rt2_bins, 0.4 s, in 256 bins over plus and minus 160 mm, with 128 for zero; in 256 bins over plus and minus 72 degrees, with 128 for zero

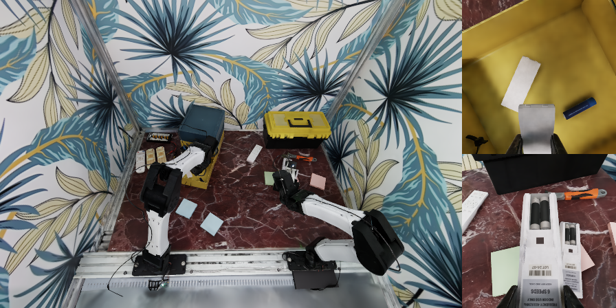R 329 -236 117, 77 -28 -57, -32 -95 3, 40. L 414 191 74, 30 29 -91, 75 -66 3, 24. Camera -113 76 901, 60 -6 -80, -3 -100 5

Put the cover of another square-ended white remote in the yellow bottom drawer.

0 142 51 123 134 123 92 255 128 128 129 128 128 128 209
